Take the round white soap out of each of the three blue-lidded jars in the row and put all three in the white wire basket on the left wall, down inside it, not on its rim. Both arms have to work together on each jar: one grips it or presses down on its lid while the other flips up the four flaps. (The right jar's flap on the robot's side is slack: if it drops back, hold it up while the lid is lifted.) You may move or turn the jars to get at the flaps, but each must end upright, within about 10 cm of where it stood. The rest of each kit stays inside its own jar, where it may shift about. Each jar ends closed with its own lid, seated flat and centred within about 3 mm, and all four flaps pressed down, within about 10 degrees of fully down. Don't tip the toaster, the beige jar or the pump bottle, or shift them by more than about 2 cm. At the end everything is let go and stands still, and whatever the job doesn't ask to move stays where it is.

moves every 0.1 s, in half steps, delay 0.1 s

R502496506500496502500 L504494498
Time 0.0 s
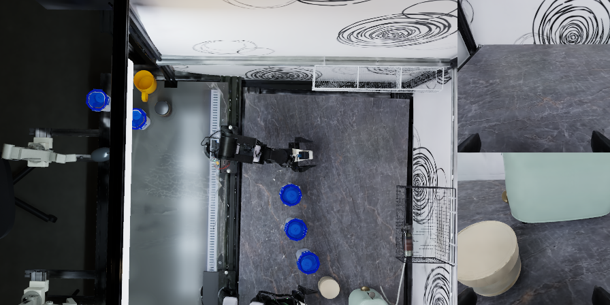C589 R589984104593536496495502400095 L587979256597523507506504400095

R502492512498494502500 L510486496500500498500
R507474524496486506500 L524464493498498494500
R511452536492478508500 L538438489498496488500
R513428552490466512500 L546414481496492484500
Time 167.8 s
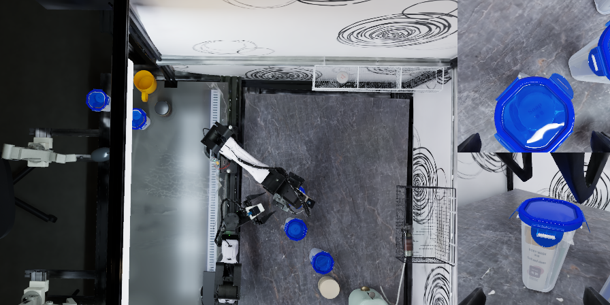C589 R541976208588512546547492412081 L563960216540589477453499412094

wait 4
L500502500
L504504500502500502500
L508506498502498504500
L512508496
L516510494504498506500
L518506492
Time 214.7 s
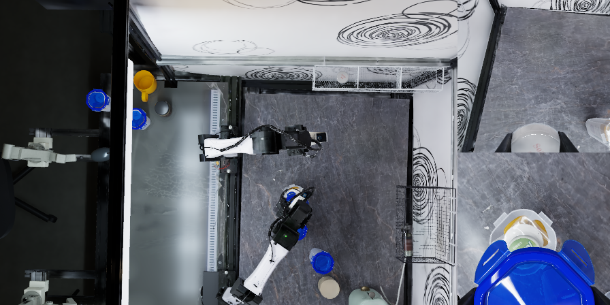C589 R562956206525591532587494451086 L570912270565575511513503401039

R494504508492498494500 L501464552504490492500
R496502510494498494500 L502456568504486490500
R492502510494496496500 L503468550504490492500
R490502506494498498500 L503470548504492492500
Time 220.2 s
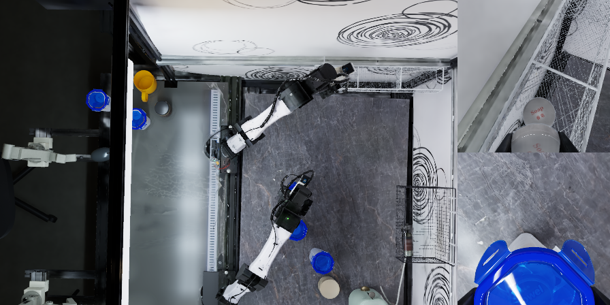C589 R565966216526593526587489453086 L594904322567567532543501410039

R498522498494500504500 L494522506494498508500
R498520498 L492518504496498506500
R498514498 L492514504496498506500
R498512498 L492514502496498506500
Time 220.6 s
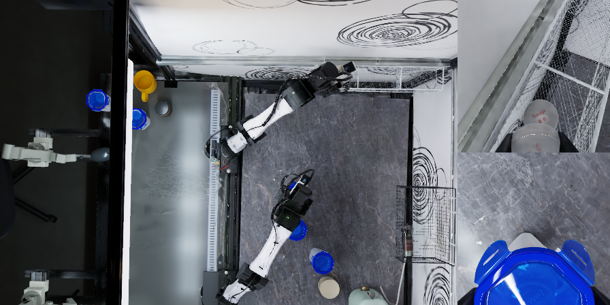C589 R565967216526593525588489453086 L595905323566568532543501410039

R498512498 L492514502496498506500
R498512498 L490514502496498506500
R498510498 L490514502496498506500
R498506498 L492512502496498504500
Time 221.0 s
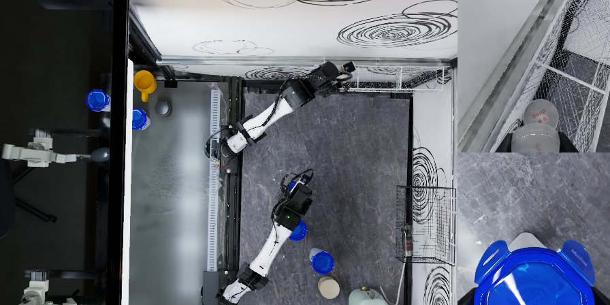C589 R565969215525594524588489453086 L594905323566568532543500410039

L494510502
L498508500
L500508500
L500506500
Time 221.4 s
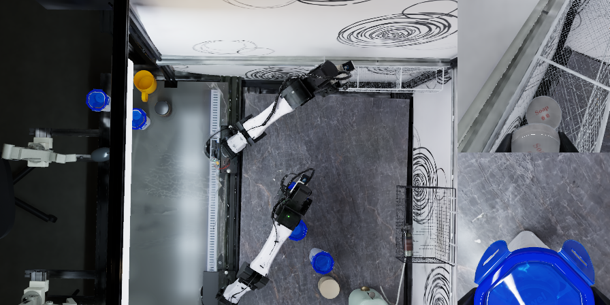C589 R565969215525594523588489453086 L594906323565569532544500410039

hold
hold
hold
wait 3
R502500500502500500514 L500500500500500500514
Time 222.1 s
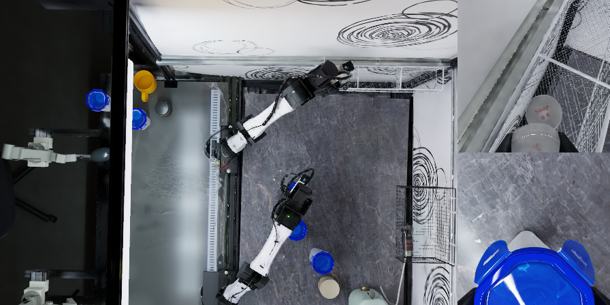C589 R565969215525594524588489453086 L594907323565569531544500410039

R502500500502500500509 L500500500500500500512
R502500500500500500507 L500500500500500500507
hold
hold
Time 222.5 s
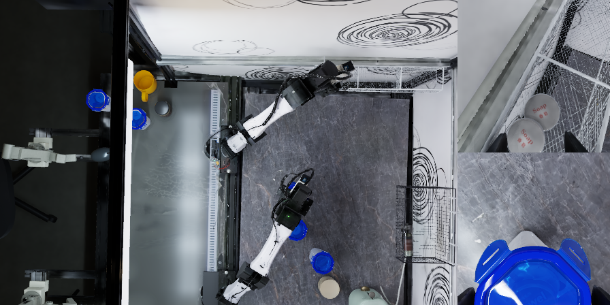C589 R565969215525594524588489453093 L594907323565569531543500410050

hold
L498496498
R502500500 L494492496502500498500
R506500498 L490480488504500496500
R508502496500502500500 L486466482506500494500
R508502498 L477448473510502490500
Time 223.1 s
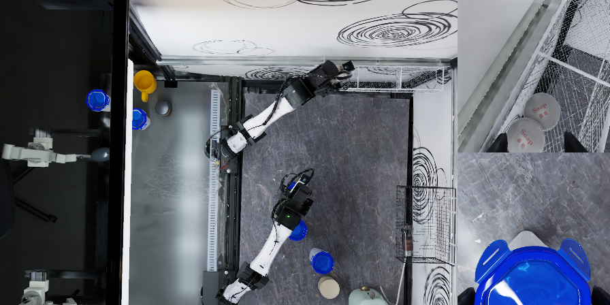C589 R565969215525594524588489453093 L594908323564570531543500410050

R510502496 L469436461512502486500
R512502496 L462422441514506484500
R512504494500504500500 L460418427514510482500
R512504496 L468430421514514486500
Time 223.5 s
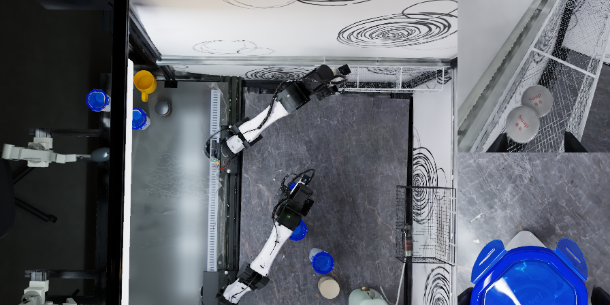C589 R566969215525594523587489452093 L589900317568566532542501409050

R510504498 L470450419510516492500
R508504498 L476476419508520498500
R508504498 L478496417506524504500
R504504500 L476514413504530510508
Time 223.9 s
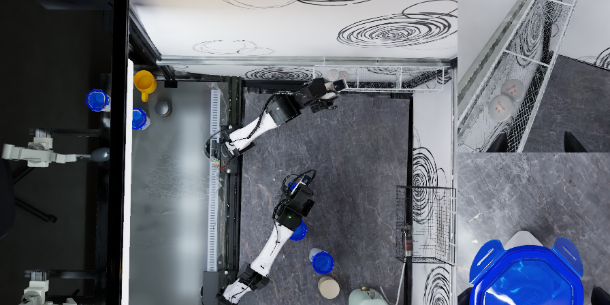C589 R566969214525594523587489452093 L586897305572564527533502406050

R500504502 L476518411504532512509
R500504502500500500500 L478514427504528510505
R498504504 L478524429502530512510
R496504504 L478534429502530512509
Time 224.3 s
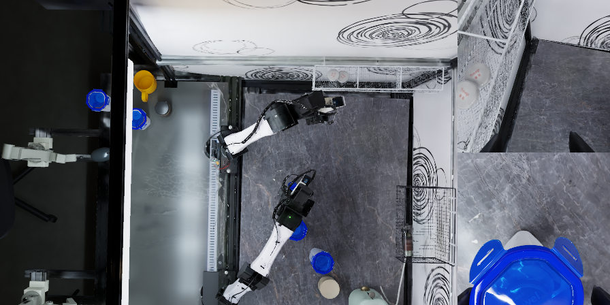C589 R566969214525594523587489452093 L584901294571569517519504402062

R496504504 L476540429502530514505
R496504504500498500500 L476542425502534514510
R496504504 L478538427502534512510
R494502506 L478542431502534512505
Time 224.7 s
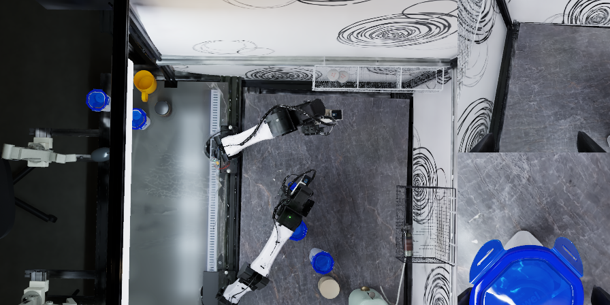C589 R566969214525594523587489452093 L582911285565576506505504400076

R494500506 L476544429502534512509
R494498506 L474546429504536512509
R492496506 L476540433504534510505
R492494506502498500500 L476540435504536510510
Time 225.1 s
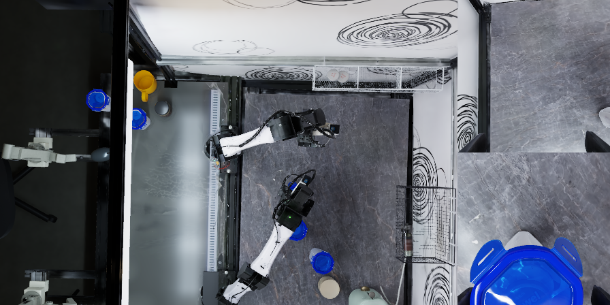C589 R566968215525594524587489452093 L579920276557582497490504401085

R492492504 L478542435504536510510
R492490502502498498500 L478544437504534508505
R494484502 L476546437504534508500
R494478502504498498500 L476544439504534508500
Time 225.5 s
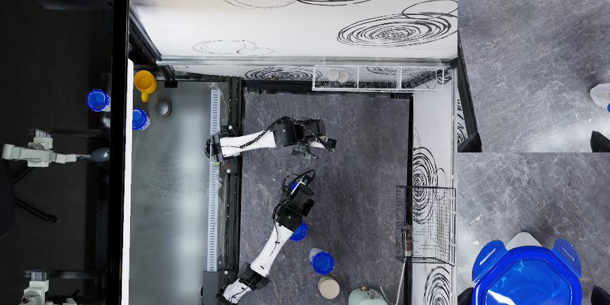C589 R566968215525594524587489452093 L576930266547587489473502404094

R492474502506498496500 L479540443504534506500
R496466500508498496500 L480544440504534506500
R498460500510500496500 L479544445504532506500
R500456498510500494500 L481534450504530504500
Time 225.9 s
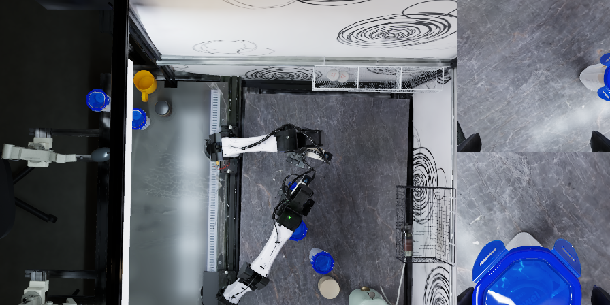C589 R566968215525594524587489452093 L572940257537591483458500409094

R508448500516500494500 L483526460504526502500
R512442502520500493500 L485518466502522500500
R514442504522500493500 L485516470502520500500
R510454502516498494500 L489506478502514498500
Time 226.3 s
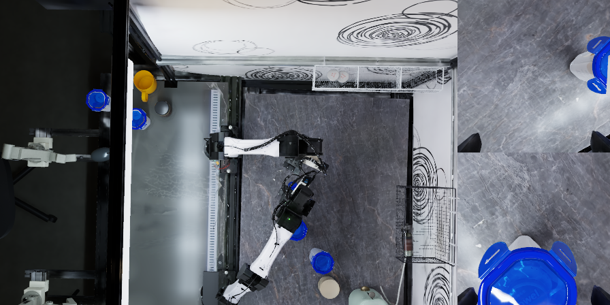C589 R567964216527592529587490452093 L570947251530593480446499416094

R512464500516498496500 L492498484502510496500
R512468500518496496500 L494494490502508496500
R514466500518496498500 L492494492502506496500
R516458502520496495500 L492494492502506496500
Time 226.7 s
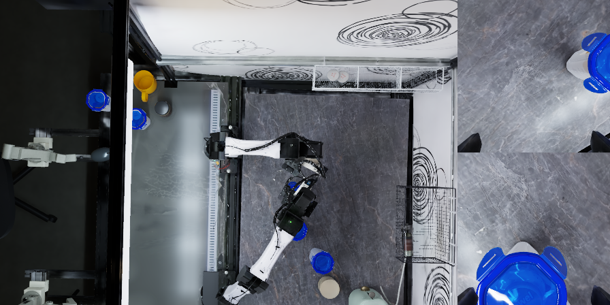C589 R569963216527590533587492451093 L570948249529593479444499417094

R516454506522496493500 L490494490500506498500
R514456506522496493500 L490494492500506498500
R510460504520496493500 L490494492502506498500
R508462504516496496500 L490494492502506498500
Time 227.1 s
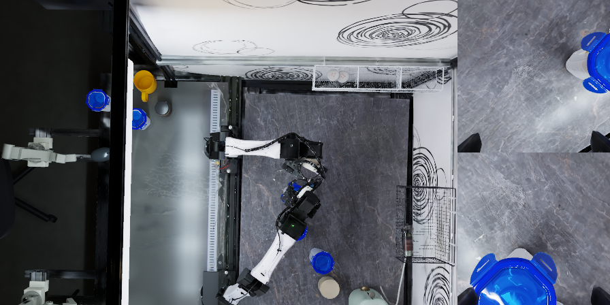C589 R572961216528588539586494450093 L570949249529593479443499418094

R502466502512496496500 L490494492
R498470502510496496500 L492494494
R498470502510496496500 L492492496
R498470500508496496500 L492492498
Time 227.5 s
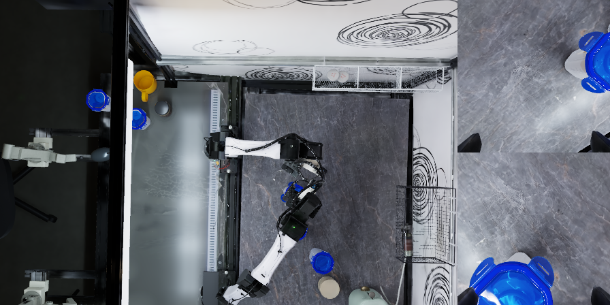C589 R573961217528587541586496450093 L570949248528593479442499418094

R498472498508496496500 L494494500
R498474498506498496500 L494496500
R500482498 L496500500
R502494500
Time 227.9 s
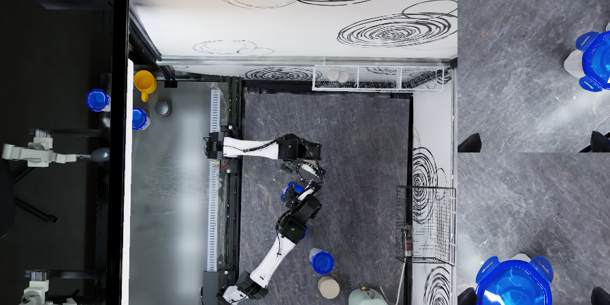C589 R572956217529585545587496451093 L569948248529593479441500419094

R502504500
R500508498
R500508500
R500506500
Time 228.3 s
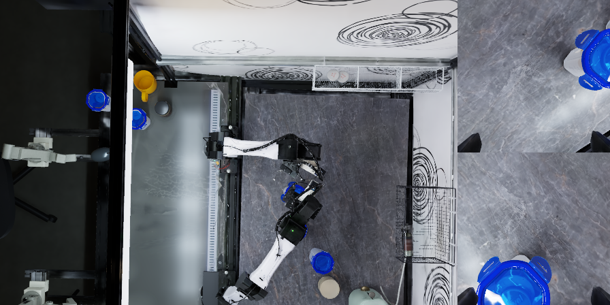C589 R572956217529584545587496451093 L569948248529593479441500419094

hold
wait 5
R518486496514498498500
R534468493530496493500
R544450483544494487496
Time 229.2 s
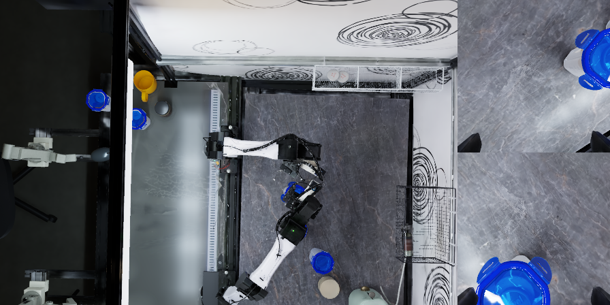C589 R573957216529584546587497451093 L569948248529593479441500419094

R546420483554492481500
R538402491561488474495
R532400499563484470500
R530418499561482470495
